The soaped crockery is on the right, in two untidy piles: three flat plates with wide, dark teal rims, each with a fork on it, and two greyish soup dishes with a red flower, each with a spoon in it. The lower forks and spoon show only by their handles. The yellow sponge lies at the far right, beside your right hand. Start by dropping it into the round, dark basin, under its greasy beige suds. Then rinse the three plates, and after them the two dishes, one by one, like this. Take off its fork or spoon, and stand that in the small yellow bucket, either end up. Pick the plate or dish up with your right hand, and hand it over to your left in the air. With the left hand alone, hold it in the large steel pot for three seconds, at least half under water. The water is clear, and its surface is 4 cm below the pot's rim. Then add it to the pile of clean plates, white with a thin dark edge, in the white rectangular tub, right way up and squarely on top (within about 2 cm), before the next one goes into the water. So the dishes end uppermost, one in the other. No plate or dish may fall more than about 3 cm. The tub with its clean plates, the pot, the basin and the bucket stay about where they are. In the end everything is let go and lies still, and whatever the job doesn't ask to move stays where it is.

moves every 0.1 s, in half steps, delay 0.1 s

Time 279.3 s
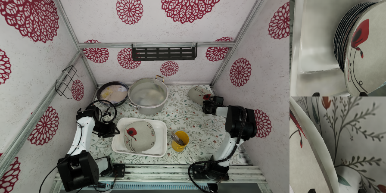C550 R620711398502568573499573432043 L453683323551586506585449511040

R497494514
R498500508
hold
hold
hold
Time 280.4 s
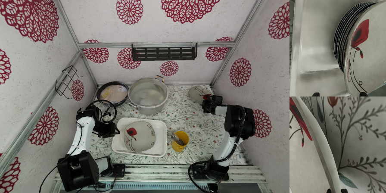C550 R619711400502568573499573432007 L453683323551586506585449512040

R503494501501500502494
R503494501501500502494
R500460496506500501494
R497424488508498502494
R495398484512498500494
R495376484516498499494
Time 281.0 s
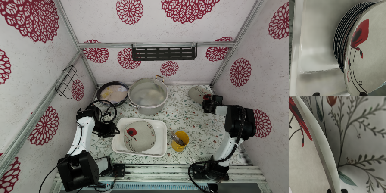C550 R619709397502571570498570429007 L453683323551586506585449512040

R498370497524498497494
R500362512533498496494
R504370526536498494494
R508380535541498493494
R510386541541498493494
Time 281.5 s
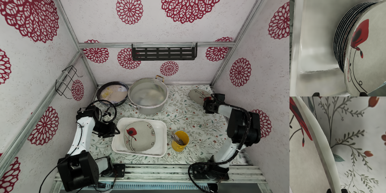C550 R617705391500576565496565424007 L453683323551586506585449512040

R511390543542498492494
R510388546542498492494
R510386546544496491494
R510390546541496490494
R509402544540496491494
